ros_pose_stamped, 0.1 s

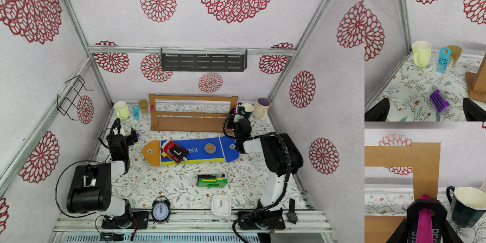R 520 -252 154, 99 -2 -12, -2 -100 0, 42. L 393 373 151, 94 26 -23, 26 -96 0, 94. Camera -140 60 876, 64 -1 -77, 0 -100 1
right_pose: {position: {x: 0.5205, y: -0.2518, z: 0.1540}, orientation: {x: 0.748, y: -0.010, z: 0.663, w: 0.007}}
right_gripper: {position: 0.0422}
left_pose: {position: {x: 0.3934, y: 0.3725, z: 0.1508}, orientation: {x: -0.778, y: -0.104, z: -0.614, w: 0.082}}
left_gripper: {position: 0.0938}

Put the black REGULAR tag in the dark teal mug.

right_pose: {position: {x: 0.4743, y: -0.2495, z: 0.1687}, orientation: {x: 0.748, y: -0.011, z: 0.663, w: 0.007}}
right_gripper: {position: 0.0255}
